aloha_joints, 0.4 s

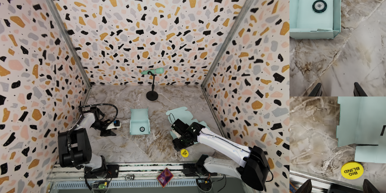R joints 42 67 44 -66 -1 22, 121 -190 77, 1 2 -100, 34 -94 -2, 69. L joints 11 86 51 -64 36 102, 220 248 84, 1 -60 -80, -100 -3 2, 41. Camera -129 63 868, 65 -3 -76, -2 -100 2
[0.199, 1.503, 0.897, -1.118, 0.624, 1.776, 0.44, 0.737, 1.169, 0.769, -1.159, -0.023, 0.384, 0.75]

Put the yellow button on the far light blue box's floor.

[0.199, 1.503, 0.897, -1.118, 0.624, 1.776, 0.44, 0.692, 1.047, 0.694, -1.210, -0.018, 0.291, 0.76]
